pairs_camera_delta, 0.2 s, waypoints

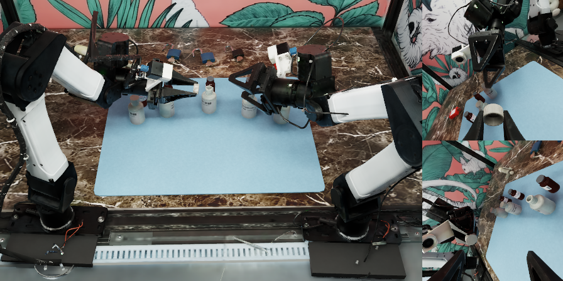R 65 -120 1078, -84 -16 51, 42 41 81, 71. L -45 -115 1069, 99 12 3, -11 97 -20, 22. Camera 862, 0 -69 -72

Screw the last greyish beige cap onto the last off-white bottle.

R: position x=-25 y=-21 z=-47 rotation rx=+18.5 ry=-12.2 rz=+0.1 grip=+1 | L: position x=+18 y=-13 z=-17 rotation rx=+9.9 ry=+8.6 rz=-0.1 grip=-22
